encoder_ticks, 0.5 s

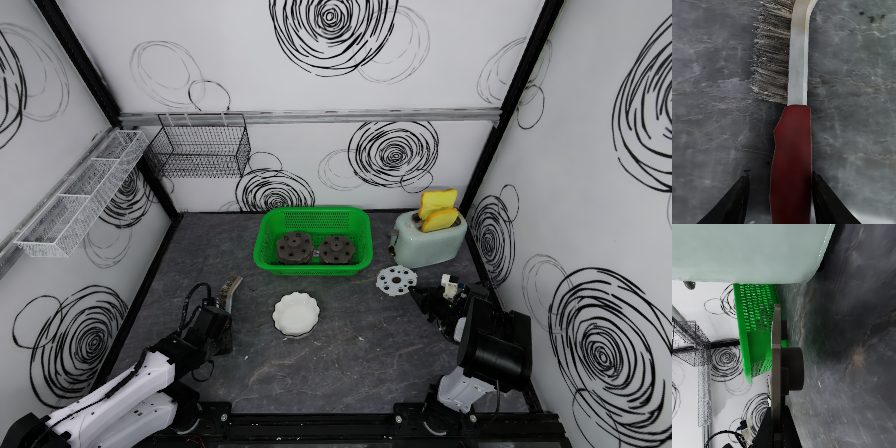R joints -25 90 19 36 -62 58, 317 -287 78, 71 64 -28, -21 -18 -96, 6. L joints -26 48 15 -30 -20 -31, 195 275 27, 53 12 -84, 18 -98 -2, 47. Camera -148 -69 882, 67 1 -74, 0 -100 -1
1758,3072,2262,2454,1338,2712,6,1753,2590,2224,1702,1823,1700,47

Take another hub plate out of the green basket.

1758,3073,2262,2448,1323,2710,0,1763,2872,2694,1429,1897,1786,64
